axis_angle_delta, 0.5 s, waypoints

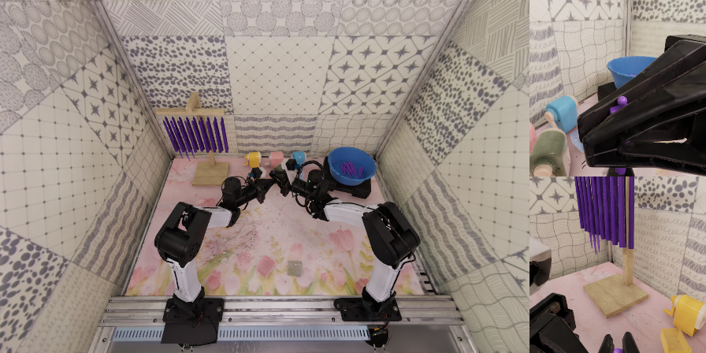R 424 25 233, 55 83 -1, 83 -55 0, 8. L 418 27 193, 54 -84 -2, -84 -54 1, 4. Camera -119 61 881, 63 0 -77, 0 -100 0

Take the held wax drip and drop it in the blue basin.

right position: 1.7 -3.9 0.1; rotation: -0.31 0.43 0.85 0.6; gripper: 0.0
left position: -0.1 4.6 -0.4; rotation: 0.07 0.15 0.99 0.3; gripper: 2.2
